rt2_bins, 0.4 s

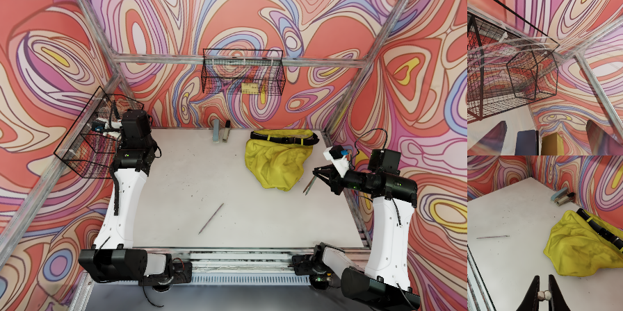R 240 -261 336, 61 61 -51, 70 -71 -1, 10. L 418 388 418, 79 57 -23, 52 -41 75, 85. Camera -97 57 899, 60 -5 -80, -6 -100 1

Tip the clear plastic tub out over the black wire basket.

0 128 128 128 128 128 128 255 128 124 123 99 118 128 67
